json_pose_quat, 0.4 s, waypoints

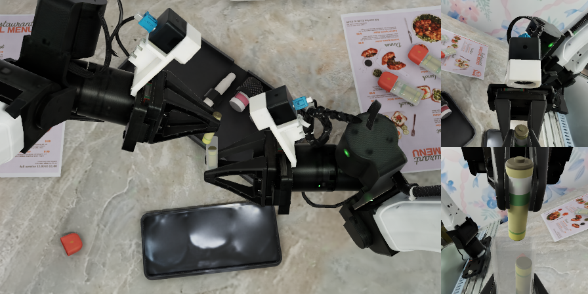R 235 -2 177, 0 100 -1, 90 -1 -45, 25. L 271 8 242, -15 -95 -29, -89 0 46, 9. Camera 3 -4 850, 36 0 -93, 0 -100 0
{"right": {"position": [0.235, -0.002, 0.177], "rotation": [0.598, -0.605, -0.374, -0.370], "gripper": 0.025}, "left": {"position": [0.271, 0.008, 0.242], "rotation": [0.534, 0.658, -0.461, 0.263], "gripper": 0.009}}

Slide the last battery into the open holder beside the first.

{"right": {"position": [0.234, -0.004, 0.175], "rotation": [0.594, -0.602, -0.375, -0.379], "gripper": 0.000}, "left": {"position": [0.261, 0.005, 0.224], "rotation": [0.529, 0.671, -0.455, 0.250], "gripper": 0.000}}
